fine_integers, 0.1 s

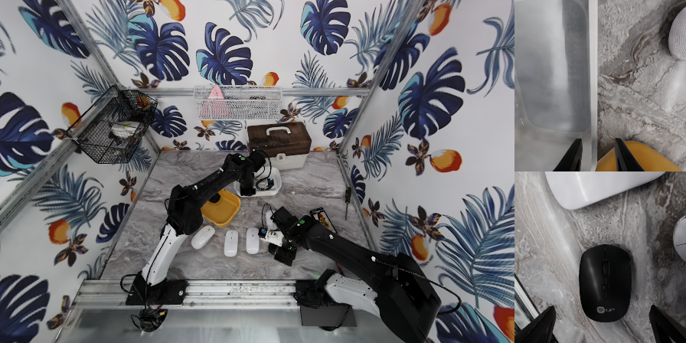R 146 -163 56, 4 15 -99, 94 -34 -1, 87. L 396 -23 84, 15 -6 -99, -99 -6 -15, 33. Camera -56 -62 796, 63 0 -78, 0 -100 0
14639,-16320,5564,-24815,-17489,-1863,8738,39562,-2302,8421,-22361,21095,-2360,3331

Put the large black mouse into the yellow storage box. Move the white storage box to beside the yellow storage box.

15281,-15739,2806,-24673,-17612,-2196,8854,40208,-2456,4977,-22164,21504,-2167,3440
